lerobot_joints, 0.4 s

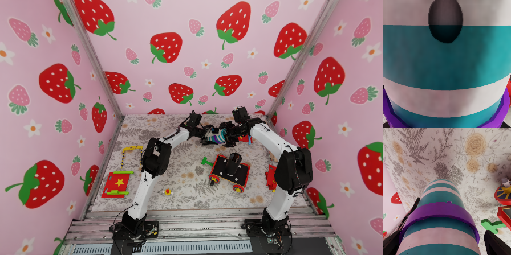R joints 17 105 89 -45 -17 93, 423 -132 161, 37 42 -83, -86 -18 -48, 96. L joints -31 137 113 -19 50 60, 445 -105 123, 2 -89 -45, -92 16 -37, 73. Camera -132 66 863, 67 -2 -74, -2 -100 1
{"right_j1.pos": 16.8, "right_j2.pos": 104.9, "right_j3.pos": 89.4, "right_j4.pos": -45.2, "right_j5.pos": -17.0, "right_j6.pos": 93.0, "right_grip.pos": 99, "left_j1.pos": -31.1, "left_j2.pos": 137.3, "left_j3.pos": 113.1, "left_j4.pos": -19.3, "left_j5.pos": 49.6, "left_j6.pos": 60.3, "left_grip.pos": 76}

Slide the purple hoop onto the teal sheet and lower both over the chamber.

{"right_j1.pos": 14.5, "right_j2.pos": 100.2, "right_j3.pos": 93.0, "right_j4.pos": -53.6, "right_j5.pos": -18.0, "right_j6.pos": 90.9, "right_grip.pos": 100, "left_j1.pos": -31.1, "left_j2.pos": 137.3, "left_j3.pos": 113.0, "left_j4.pos": -19.1, "left_j5.pos": 49.6, "left_j6.pos": 59.9, "left_grip.pos": 71}
